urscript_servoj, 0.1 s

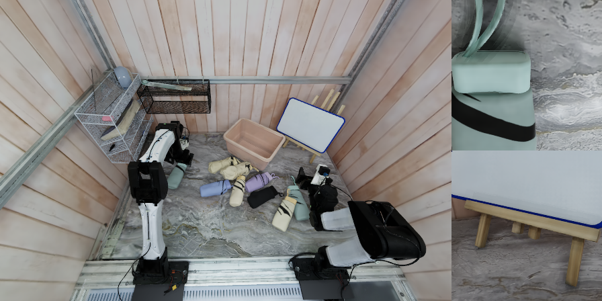R joints -3 90 11 74 10 2, 364 -351 130, 97 -23 -9, -23 -97 -2, 85. L joints -2 132 123 -79 1 10, 453 283 85, 2 0 -100, -22 -98 0, 85. Camera -49 62 800, 63 -1 -77, -2 -100 0
servoj([-0.0491, 1.5743, 0.1944, 1.2938, 0.1827, 0.0298]) # right
rq_move(0) # right
servoj([-0.0355, 2.3023, 2.1383, -1.3785, 0.0102, 0.1770]) # left
rq_move(0) # left

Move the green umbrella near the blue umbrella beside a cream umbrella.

servoj([0.0364, 2.2293, 1.9000, -1.2433, 0.0104, 0.2778]) # left
